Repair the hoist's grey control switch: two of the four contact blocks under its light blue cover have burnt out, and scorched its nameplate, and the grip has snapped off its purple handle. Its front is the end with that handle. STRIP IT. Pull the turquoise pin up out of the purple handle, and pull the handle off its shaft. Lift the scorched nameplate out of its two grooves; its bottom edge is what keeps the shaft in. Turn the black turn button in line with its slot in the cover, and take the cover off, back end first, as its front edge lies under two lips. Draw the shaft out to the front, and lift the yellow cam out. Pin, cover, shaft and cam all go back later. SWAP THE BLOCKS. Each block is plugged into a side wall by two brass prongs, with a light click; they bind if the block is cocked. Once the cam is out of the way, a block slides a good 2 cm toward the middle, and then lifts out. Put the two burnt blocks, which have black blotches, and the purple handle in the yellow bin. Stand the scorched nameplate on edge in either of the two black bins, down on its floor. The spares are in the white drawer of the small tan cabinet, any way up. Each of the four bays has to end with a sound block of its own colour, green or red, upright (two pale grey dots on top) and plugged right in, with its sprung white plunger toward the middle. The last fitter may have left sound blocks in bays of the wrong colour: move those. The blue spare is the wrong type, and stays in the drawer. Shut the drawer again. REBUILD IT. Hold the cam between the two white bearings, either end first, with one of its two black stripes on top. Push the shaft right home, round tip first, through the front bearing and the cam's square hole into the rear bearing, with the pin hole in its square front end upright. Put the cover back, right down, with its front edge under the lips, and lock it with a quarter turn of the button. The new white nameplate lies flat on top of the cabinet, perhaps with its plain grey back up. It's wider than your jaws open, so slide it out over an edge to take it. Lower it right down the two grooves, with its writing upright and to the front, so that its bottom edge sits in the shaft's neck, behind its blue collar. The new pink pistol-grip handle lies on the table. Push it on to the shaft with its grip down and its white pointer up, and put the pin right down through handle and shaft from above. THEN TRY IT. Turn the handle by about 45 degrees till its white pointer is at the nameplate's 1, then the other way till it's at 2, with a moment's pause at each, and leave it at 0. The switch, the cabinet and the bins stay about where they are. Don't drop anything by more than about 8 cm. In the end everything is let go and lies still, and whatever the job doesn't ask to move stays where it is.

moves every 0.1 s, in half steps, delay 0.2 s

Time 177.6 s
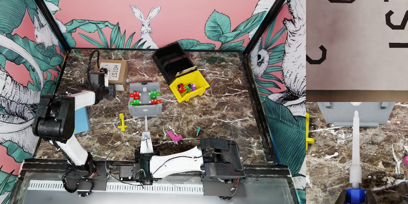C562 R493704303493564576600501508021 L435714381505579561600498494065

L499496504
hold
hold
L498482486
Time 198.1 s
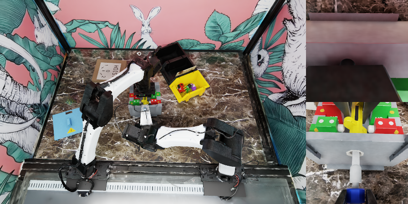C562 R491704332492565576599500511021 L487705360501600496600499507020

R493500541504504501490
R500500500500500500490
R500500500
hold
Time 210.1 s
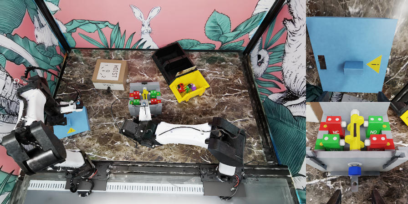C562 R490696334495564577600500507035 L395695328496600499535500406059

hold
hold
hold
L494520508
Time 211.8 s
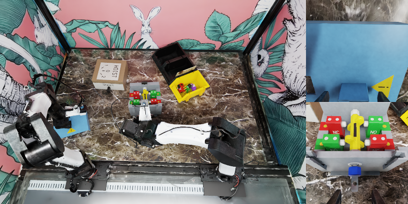C562 R490696334495564577600500507035 L395708329498600498534499406059

L499512498
L499506498
hold
hold
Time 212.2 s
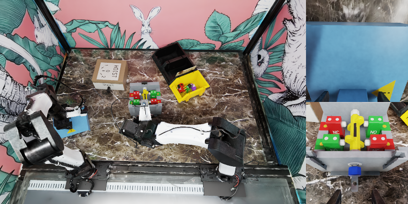C562 R490696334495564577600500507035 L395710329499600497534498406059

hold
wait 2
L498500499498500501460
L498500499498500501460
L498500499501500502460
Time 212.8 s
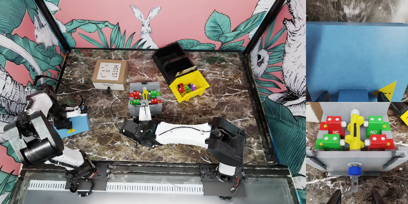C562 R490696334495564577600500507035 L395710329499600498534498406050

L498500501501500502467
L498500501501500502467
L498500501501500502467
hold
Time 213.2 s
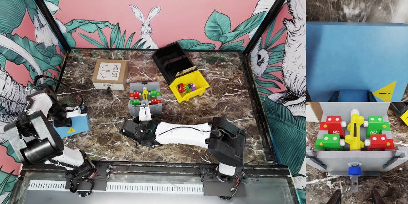C562 R490696334495564577600500507035 L395710329499600498534498406034

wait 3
R514488484493490498500 L498470499
R528476467486482494500 L499440498
R535466459484478494500 L499422498
R535452455482474495500 L517404510
R538454450481472493500 L535402513
R541466445478470487500 L549408512
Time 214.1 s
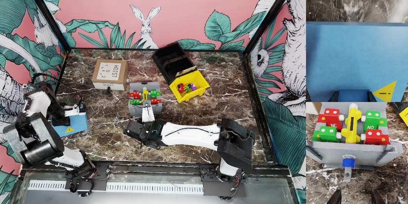C562 R494693330491568573599498514035 L394705329497600497534498406034

R543472445477468485500 L566420513
R541474445477468485500 L573428515498494494490
R542476443477468485500 L579432518499494496490
R535482453482476486500 L561444512499492496490
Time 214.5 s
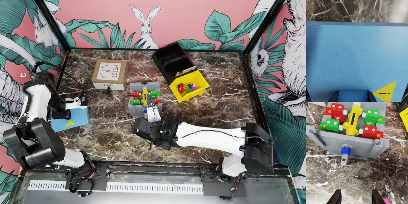C562 R499687324484574565596498526035 L401694333496600498531499405034

R524492466487484489500 L562448514503492495490
R515502477492490492500 L567450517503492497490
R506502484495492495500 L575448525505494496490
R505498486495494497500 L564454522505494496490
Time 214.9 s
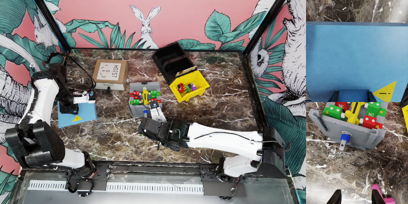C562 R504684319481579558593496536035 L411687336496600498530499405034

R503498489496496499500 L560458523507494496490
R503496489 L566462523507496496490
R502496493 L579458530510500497490
R503494495 L566462528509500495490
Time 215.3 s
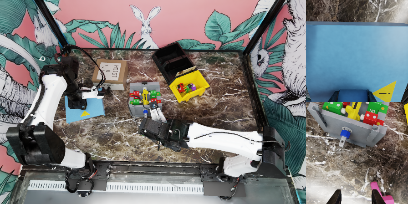C562 R504685318482580557593495538035 L421682340496600501528502404034

R501496498 L562464529510498497490
L564464530512498497490
L576460537514500496490
L564464530512500497490
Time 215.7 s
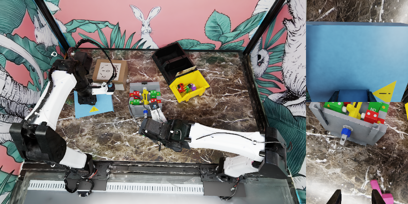C562 R504684317481581556592495539035 L433678345496600505524506403034

L563464533512498497490
L567464534512498499490
L577462539514500498490
L565466532514500496490
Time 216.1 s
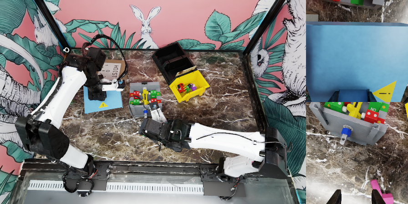C562 R504684317481581556592495539035 L444674349496599510520510403034

L562468531514500496490
L567468534514500496490
L580464542515500496490
L569470533514502496490
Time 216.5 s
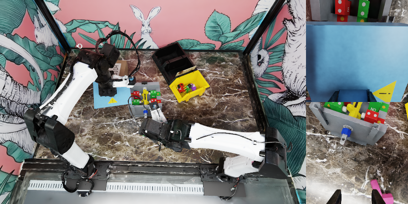C562 R504684317481581556592495539035 L454671354496599514517515403034

L567474532514500496490
L567474534514500496490
L580470542517502495490
L569474533515502496490
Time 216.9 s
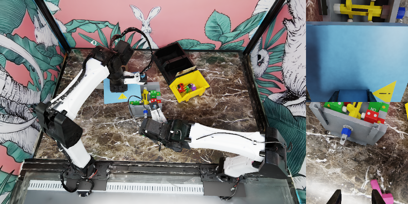C562 R504684317481581556592495539035 L465670357497598518513518402034

L569480531514502496490
L572482536515502496490
L581482544517502495490
L576502537515504496490
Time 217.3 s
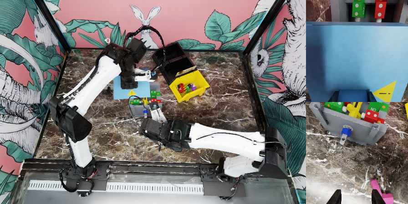C562 R504684317481581556592495539035 L476669362498597523509523403034

L564518530515502496490
L539530522512500497490
L524538520507498496490
L515540519505496496490
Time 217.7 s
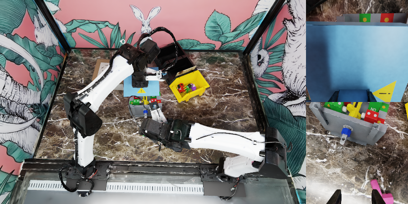C562 R504684317481581556592495539035 L486673366498596526504526404034

L515534519505496496490
L518526520507496496490
L515512519507496494490
L515510517507496494490
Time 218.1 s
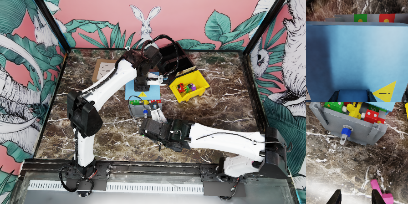C562 R504684317481581556592495539035 L487681366496597524504525403034

L514508515505496495490
L514510513505496495490
L512512513505496496490
L511514511
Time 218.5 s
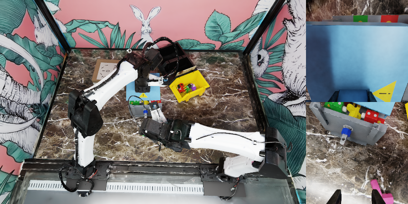C562 R504684317481581556592495539035 L487684366496597525504525403034

L511512511503498497490
L512506513503498495490
L512500513505498495490
L513498511505498495490
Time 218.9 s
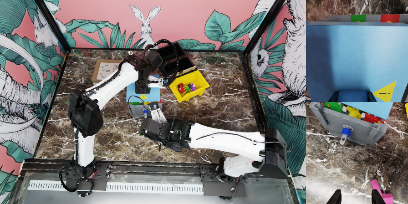C562 R504684317481581556592495539035 L487687366495597524504524403034

L513496509505498495490
L511494509505498495490
L511494509505498495490
L510494508503498495490
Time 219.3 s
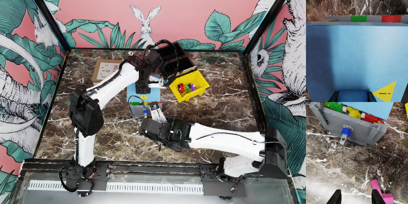C562 R504684317481581556592495539035 L487687367495597524504524403034

L508494506
L505496505
L505494505
L505494505
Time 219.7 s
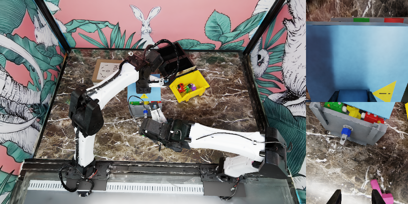C562 R504684317481581556592495539035 L488687367496597525505525403034

L505492503
L505494503
L502496499
hold
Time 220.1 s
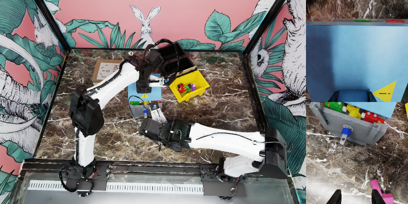C562 R504684317481581556592495539035 L488687368497597525505525403034

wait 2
L498504499
L498510499502498501490
L498514499
L497518497
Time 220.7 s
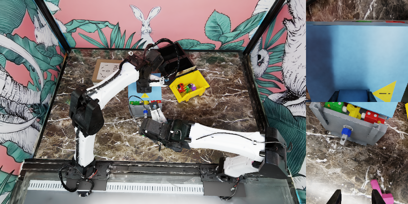C562 R504684317481581556592496539035 L489686368497597526506526404034

L493514496
L495508495
L495504497
L493504496
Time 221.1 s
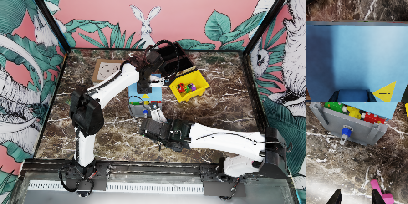C562 R504684317481581556592496539035 L489688368497597526507526404034

L493504496
L492504494
L493504496
L495506497
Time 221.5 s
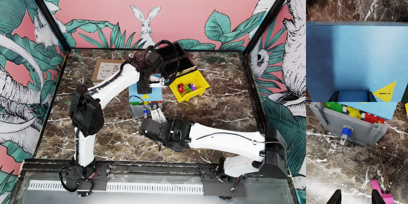C562 R504684317481581556592496539035 L489689368497597526507526404034

L498504499
L501504502
L501498496
L501498489
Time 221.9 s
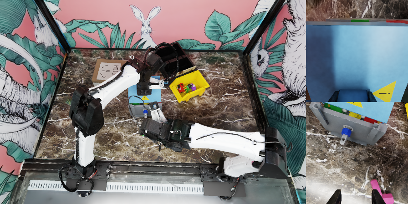C562 R504684317481581556592496539035 L488692368496597525506525403034

L501498489
L502498485
L501498479
L501500481
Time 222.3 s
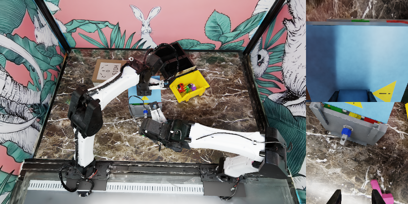C562 R504684317481581556592496539035 L488691367496596527507527404034

L502500477
L501500473
L499500475
L500500477
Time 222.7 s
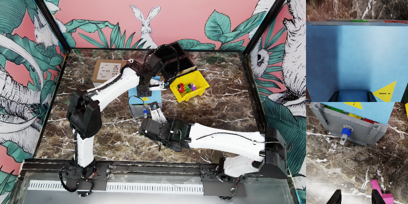C562 R504684317481581556592496539035 L488691366496596528507529404034

L500500484
L498500484
L498500484
L498500484
L498500484
L496500486
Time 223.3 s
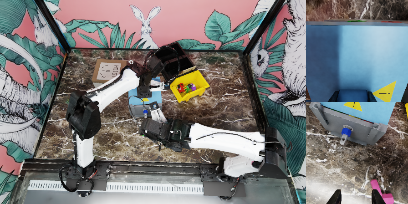C562 R504684317481581556592496539035 L489691365496596529507529405034

L497500490
L496498495
L498498499
hold
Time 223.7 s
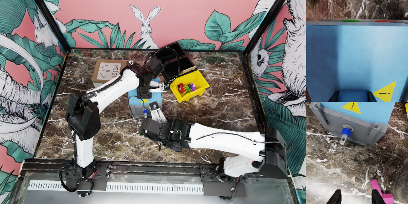C562 R504684317481581556592496539035 L488691364496596527507527404034

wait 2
L499502504492500500490
L499504504483500498490
L500508508477500498490
L500500500500500500490
L500500500500500500490
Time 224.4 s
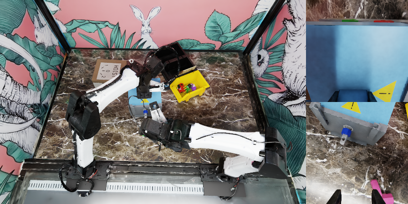C562 R504684317481581556592496539035 L488691363496597524507524403034

hold
L501496504
L499496504
L501494502502498501490
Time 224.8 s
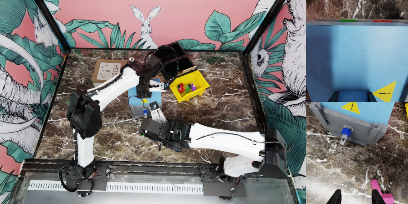C562 R504684317481581556592496539035 L488692363497597522507523403034

L502492499504498501490
L501494498
L501494498
L503496503498498499490
L502500508491498498490
L503502512485498498490
L505510517479500498490
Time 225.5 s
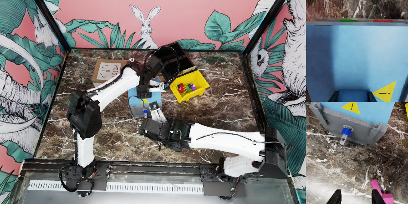C562 R504684317481581556592496539035 L488691363496597523507523403034

L504508514481500499490
L503504512489500499490
L504502507
L504504505489500499490
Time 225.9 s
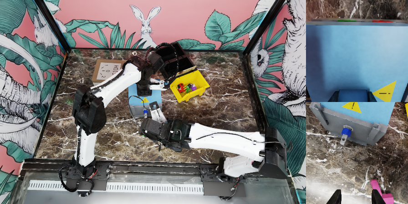C562 R504684317481581556592496539035 L488693364496599514508514401034

L504510505481500497490
L502514501474500497490
L501516498472500495490
L501512498479500498490
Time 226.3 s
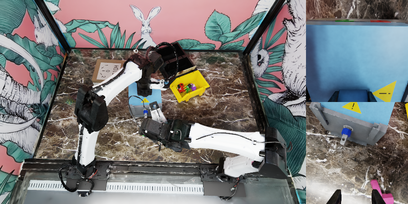C562 R504684317481581556592496539035 L488694364497600508508508401034

L503508497485500498490
L503506497491502498490
L501506498493500498490
L501506498494500500490
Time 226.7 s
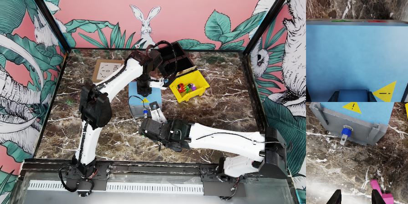C562 R504684317481581556592496539035 L489695364498600502508502400034

L501506498494500500490
L502506499494500500490
L502504499
hold
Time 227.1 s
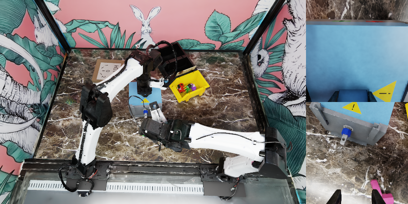C562 R504684317481581556592496539035 L489695364498600500507500400034

hold
hold
hold
L499502498499500496490
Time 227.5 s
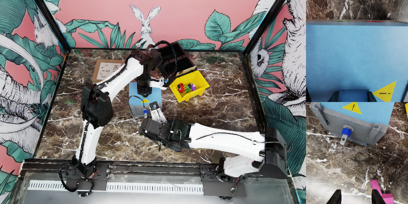C562 R504684317481581556592496539035 L489695364498600499507499400034

L499500496500498494490
L498502494500498494490
L498500494
L498500499
L499500502
L499500502499500496514
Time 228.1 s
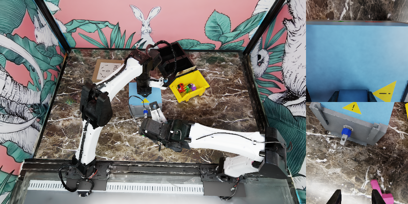C562 R504684317481581556592496539035 L489695364499600499507499400034

L499500502501500496513
L499500502501500496512
L498500507
L496500507
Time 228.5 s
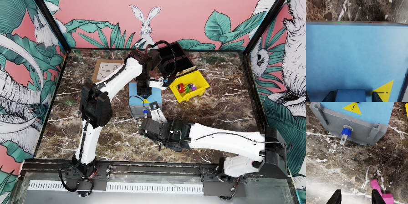C562 R504684317481581556592496539035 L489695364501600497508497400045

L494500510
L494500508
L496498507
L498460507512500497500
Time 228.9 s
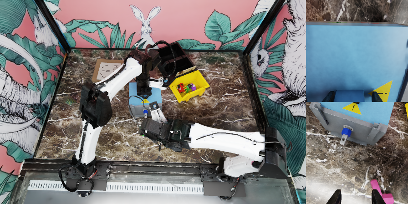C562 R504684317481581556592496539035 L489696363501600496508496400045

L500420506517500493500
L499406521515500479495
L500404539512498468495
L497434551505498464492
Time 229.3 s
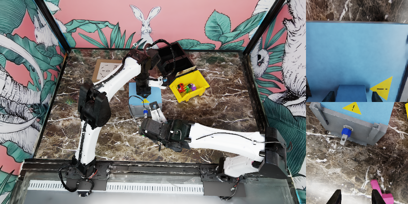C562 R504684317481581556592496539035 L489690365504600501508501400044

L499466550499500465495
L507488540495504468500
L518504526494506477500
L523518525494506479494
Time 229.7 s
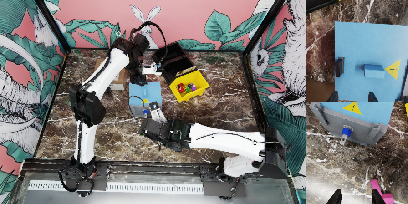C562 R504684317481581556592496539035 L485679373521598506512504401037

L525526524495506481494
L521528525495504481500
L518530526495504481500
L517534524495504483500
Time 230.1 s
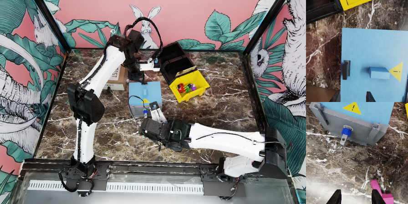C562 R504684317481581556592496539035 L486679375528596505511502401031

L516538522493504483500
L518538522494504485500
L517534518494502487500
L518532512495502491500
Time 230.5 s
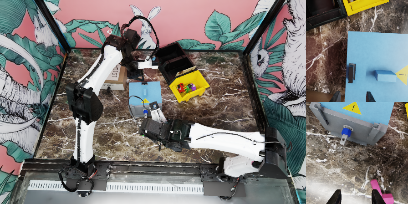C562 R504684317481581556592496539035 L486680378535594505511501401031

L517530508494502493500
L517524508495502495500
L517520508496502495500
L515520508496502495500
